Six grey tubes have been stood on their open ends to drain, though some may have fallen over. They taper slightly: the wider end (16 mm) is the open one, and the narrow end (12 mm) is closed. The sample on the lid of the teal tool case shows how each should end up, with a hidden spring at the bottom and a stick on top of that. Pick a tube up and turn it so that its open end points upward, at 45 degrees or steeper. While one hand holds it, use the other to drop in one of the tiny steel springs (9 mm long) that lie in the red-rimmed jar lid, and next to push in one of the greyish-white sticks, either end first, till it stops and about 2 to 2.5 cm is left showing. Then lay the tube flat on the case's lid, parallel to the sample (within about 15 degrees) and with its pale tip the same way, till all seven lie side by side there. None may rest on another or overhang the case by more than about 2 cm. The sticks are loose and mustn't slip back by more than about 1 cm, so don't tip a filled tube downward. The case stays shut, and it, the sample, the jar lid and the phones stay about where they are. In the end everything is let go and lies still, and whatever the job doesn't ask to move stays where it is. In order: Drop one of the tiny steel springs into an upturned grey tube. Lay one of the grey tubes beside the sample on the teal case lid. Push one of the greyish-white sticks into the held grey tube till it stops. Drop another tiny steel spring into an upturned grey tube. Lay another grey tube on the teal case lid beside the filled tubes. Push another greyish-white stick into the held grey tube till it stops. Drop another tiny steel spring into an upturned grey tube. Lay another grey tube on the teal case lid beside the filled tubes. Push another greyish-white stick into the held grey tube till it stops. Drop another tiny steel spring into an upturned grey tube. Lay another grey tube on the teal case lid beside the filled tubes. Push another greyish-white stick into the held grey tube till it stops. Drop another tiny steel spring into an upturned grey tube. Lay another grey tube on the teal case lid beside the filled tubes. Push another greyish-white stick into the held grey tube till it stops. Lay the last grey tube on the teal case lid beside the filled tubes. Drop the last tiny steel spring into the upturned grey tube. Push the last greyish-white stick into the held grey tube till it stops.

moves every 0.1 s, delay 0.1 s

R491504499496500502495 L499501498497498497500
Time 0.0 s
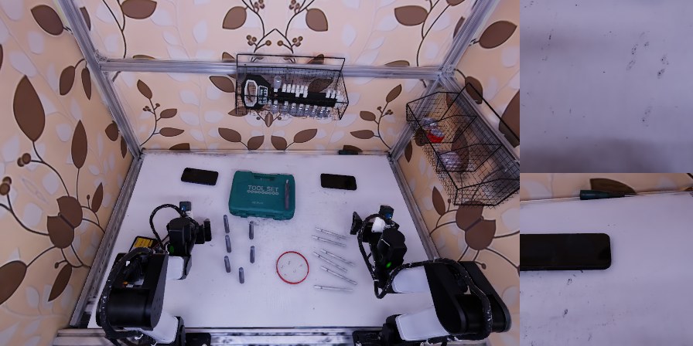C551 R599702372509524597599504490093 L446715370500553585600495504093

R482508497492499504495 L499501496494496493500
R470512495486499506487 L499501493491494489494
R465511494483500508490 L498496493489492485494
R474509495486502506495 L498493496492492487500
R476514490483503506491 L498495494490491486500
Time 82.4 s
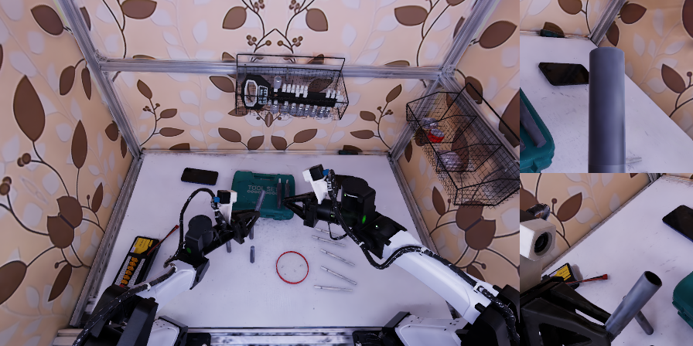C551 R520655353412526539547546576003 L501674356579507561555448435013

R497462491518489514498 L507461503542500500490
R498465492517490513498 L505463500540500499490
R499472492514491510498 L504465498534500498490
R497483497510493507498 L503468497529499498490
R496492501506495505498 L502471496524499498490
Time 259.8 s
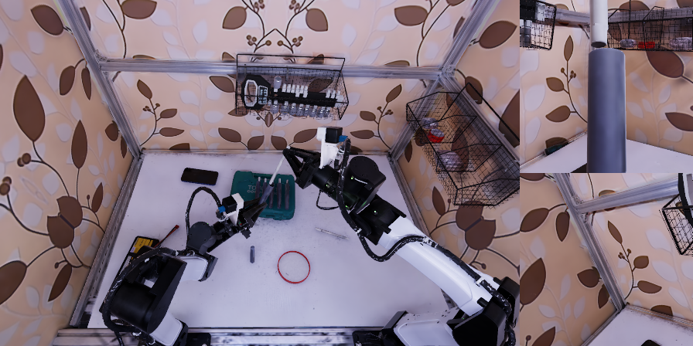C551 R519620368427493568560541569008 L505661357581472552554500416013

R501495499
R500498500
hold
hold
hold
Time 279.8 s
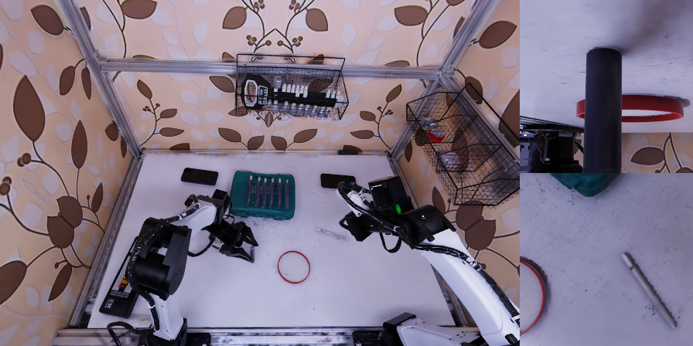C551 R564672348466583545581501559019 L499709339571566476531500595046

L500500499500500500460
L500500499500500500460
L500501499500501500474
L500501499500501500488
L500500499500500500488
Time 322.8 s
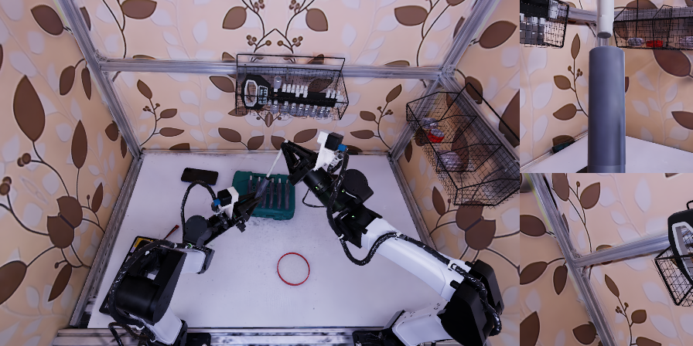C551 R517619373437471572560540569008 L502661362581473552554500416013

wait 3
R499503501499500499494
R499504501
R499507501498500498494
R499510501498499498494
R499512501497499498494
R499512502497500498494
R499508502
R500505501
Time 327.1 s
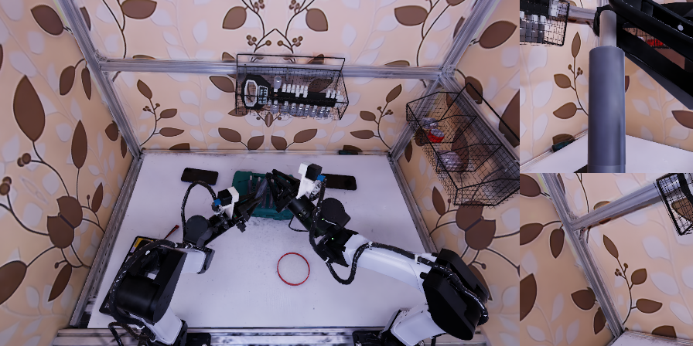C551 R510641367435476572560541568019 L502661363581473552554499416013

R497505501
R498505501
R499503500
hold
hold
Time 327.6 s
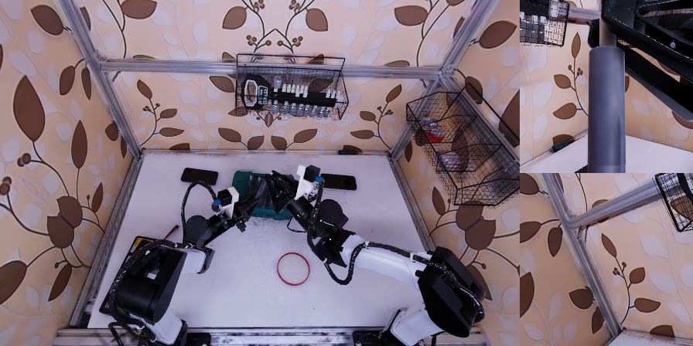C551 R509643368435476572561541568019 L502661363581473552554499416013

hold
hold
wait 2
R505500496500500500507 L498506500
R510499492500500500507 L496511501498499501490
R518501489497500496508 L496520511492495504490
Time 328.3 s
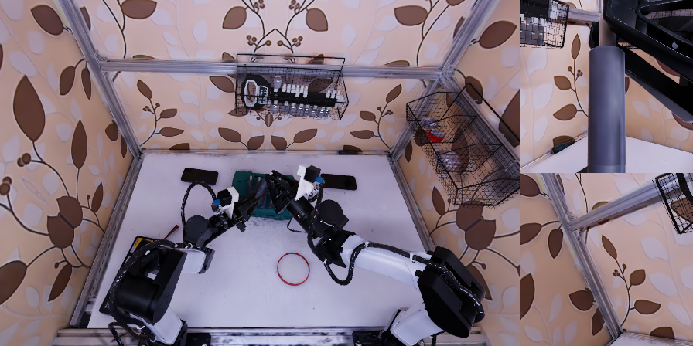C551 R509644367435476572561540568023 L502661362581472552554500416013

R525496487496499493500 L496527521486490507490
R529498489493499487500 L495533529481486509490
R529507493490499482500 L494532533479484511490
R527522495486498477500 L493529533479483512490
R525533494483497474500 L493530532479483513490
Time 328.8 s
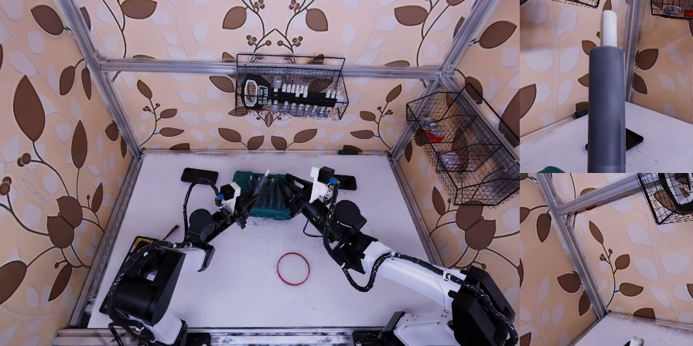C551 R519643364435486574566537565029 L500668370575487564564492423013

R526535492482497474496 L493533530478483513490
R527530489483496475500 L492536528477483514490
R529523486484496476495 L490535525477483514490
R531520484485496477500 L489533523477483514490
R533520482484496477500 L488533520477483515490
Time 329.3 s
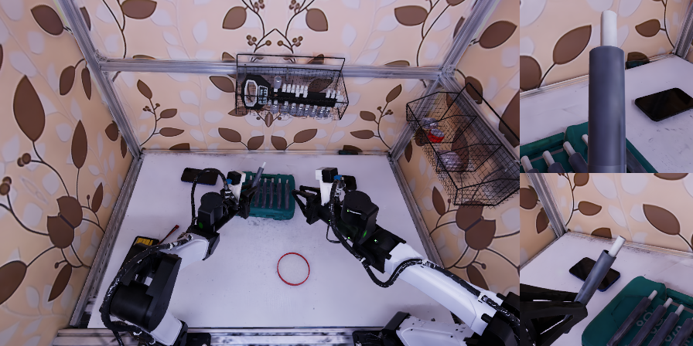C551 R529654363435518574575529559025 L498675381563510577577485438013

R535521480484496477500 L487533518477484515490
R537521479483496477500 L487536516477484515490
R538521477483495477500 L486540515476484515490
R539519475483495477495 L485544513474483516490
R540518473483495478495 L484543511474483515490
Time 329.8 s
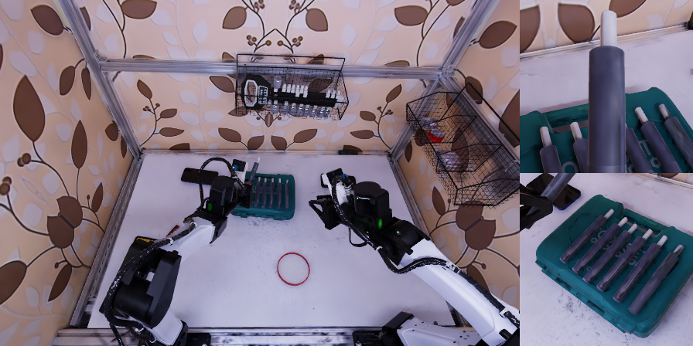C551 R544663359445551566581515556022 L495681390543537582590486459013

R540518471483495478500 L483540508475483515490
R541518471483495478500 L482540506475483515490
R539517472483495479500 L482540504475483515490
R538516474483496481500 L481539502476483516490
R527511479487497486500 L484533496481487512490
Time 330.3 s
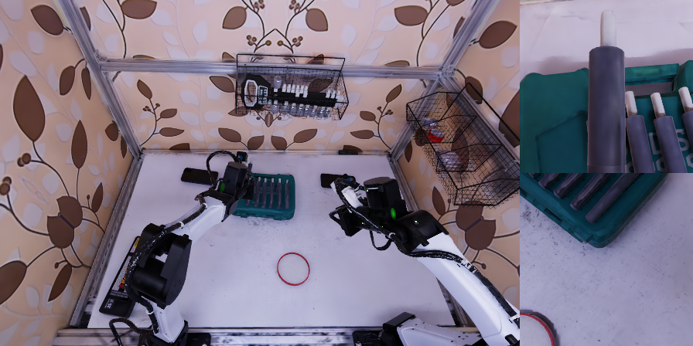C551 R559670352460575553582503557019 L491689397521562576598492479013

R517506484492498492500 L486535492484490510490
R508500488495498496500 L488535491488493508490
R505496492498499498500 L491533494490494507490
R504494494 L494529495493496505490
R503493496 L496523496495497504490
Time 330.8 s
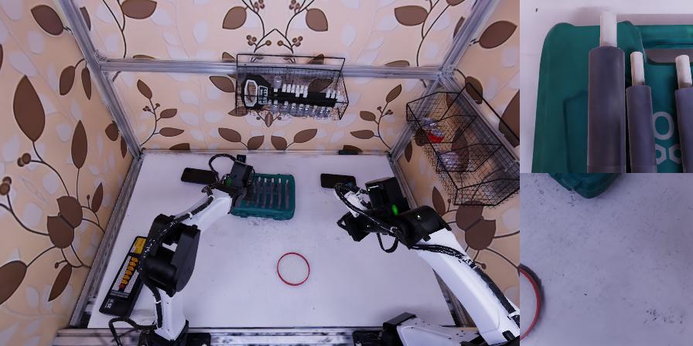C551 R564673349467583545581500559019 L487699397509573568599498490013

R502493497 L498519496497498503490
R502496498 L498520496497498502490
R502498498 L499522496497498502490
R501499499 L498525495497499503490
R500498499 L498526495497499503490
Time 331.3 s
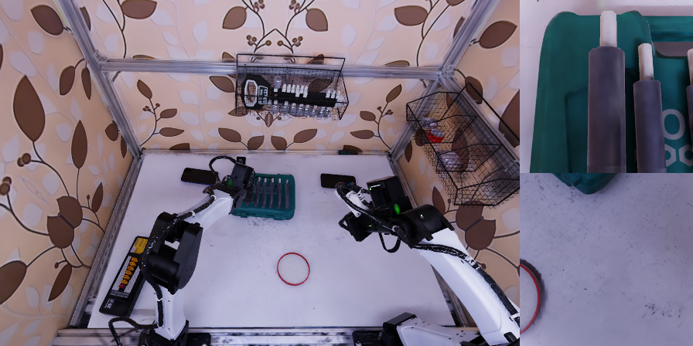C551 R564672348467583544581500559019 L487701397507574567600498491013

R499498500 L498523495497499503490
R499498500 L498518495497499503490
L498515495498499502490
L498514495498499502490
L498515495497499503490
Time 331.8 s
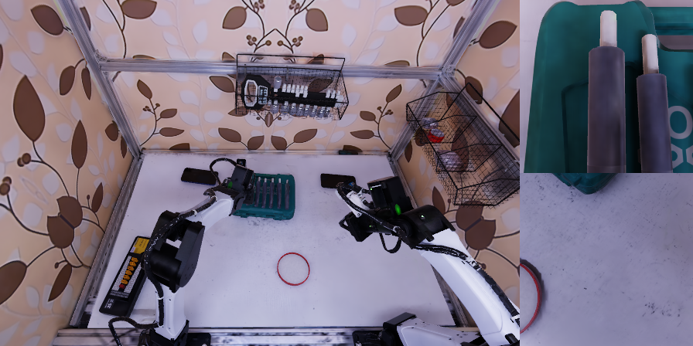C551 R565672348467583545581500559019 L487704397507574567600498491013

L498513495497499503490
L498513495497499502490
L498510495498499502490
L498506497
L500502499
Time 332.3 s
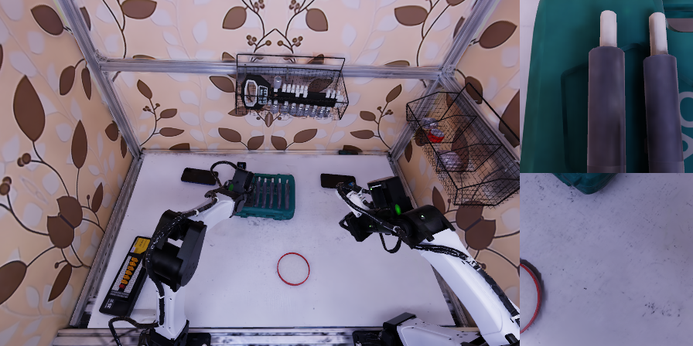C551 R565672348467583545581500559019 L487707396505575566600500492013

hold
hold
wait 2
L500500500500500500514
L500501500500500500509
L500494500500500500508
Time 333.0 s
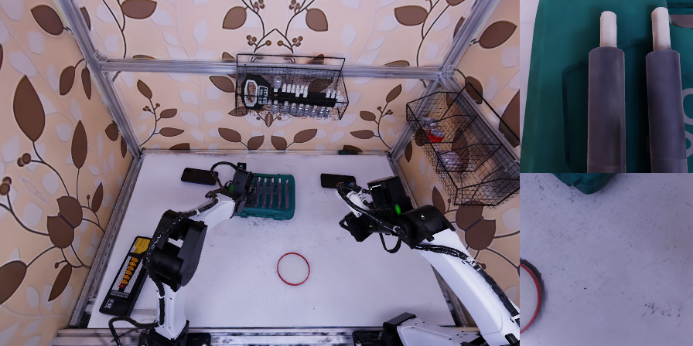C551 R565672348467583545581500559019 L487708396505575566600501492018

L500487500
L499470496
L497454493
L493450481501500499506
L488450469502500498505
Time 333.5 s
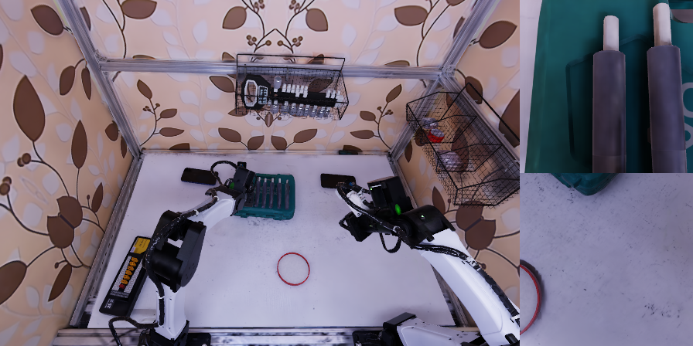C551 R564672348467583545581500559019 L486705394504577564600502492023

L486459460
L483472454500501500505
L483481454499501500505
L483482456
L483479456500500500506
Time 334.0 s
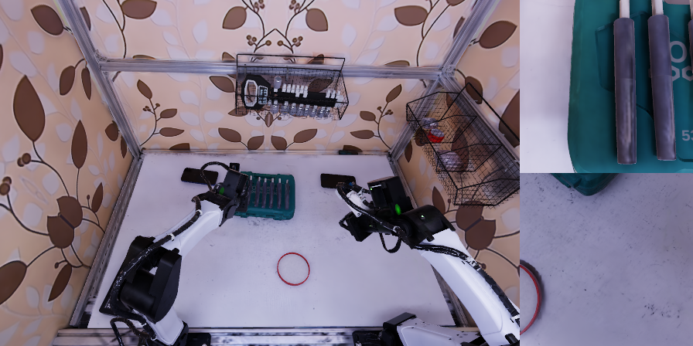C551 R564672348467583545581500559019 L481692381505575565600500492031

L484478458500500500506
L485481461
L487486468
L488491472
L489493475
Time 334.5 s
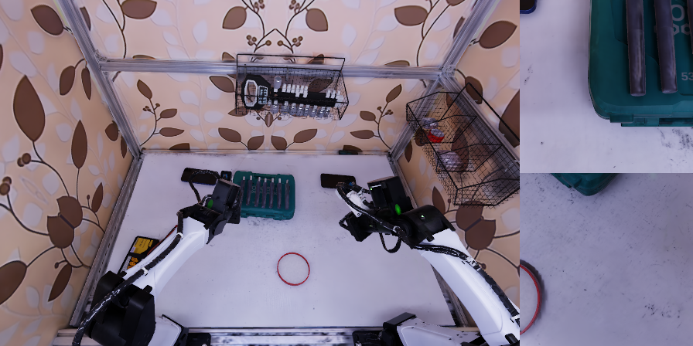C551 R564672348467583545581500559019 L477685368506574566600500491036

L490493478
L491492481
L492493483
L493494484
L494494484
